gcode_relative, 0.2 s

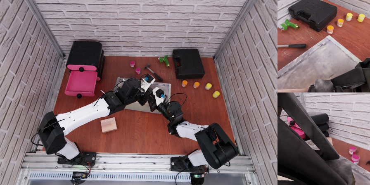R 329 -62 186, 71 70 -1, 70 -71 -1, 20. L 321 -65 230, 58 -62 -53, -73 -69 0, 22. Camera -94 -28 961, 48 2 -88, 6 -100 1

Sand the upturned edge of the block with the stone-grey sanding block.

T1 G91 G1 X-0.2 Y0.0 Z0.0 A0.0 B0.0 C0.0 S5.7
T2 G91 G1 X9.7 Y9.7 Z-0.7 A-0.1 B0.1 C-1.2 S5.0
